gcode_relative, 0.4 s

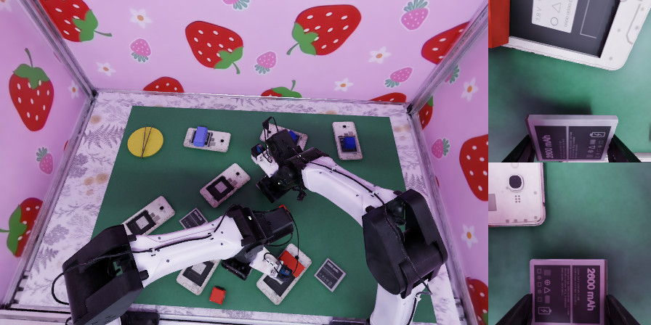R 376 -69 37, 23 22 -95, 68 -73 0, 63. L 169 3 39, -1 1 -100, -88 47 1, 63. Camera 26 -3 805, 48 2 -88, 4 -100 0

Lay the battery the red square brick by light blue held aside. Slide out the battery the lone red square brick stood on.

T1 G91 G1 X0.0 Y0.3 Z-12.0 A0.2 B0.0 C0.2 S47.9
T2 G91 G1 X-2.4 Y4.3 Z-15.4 A0.6 B0.2 C0.0 S47.5
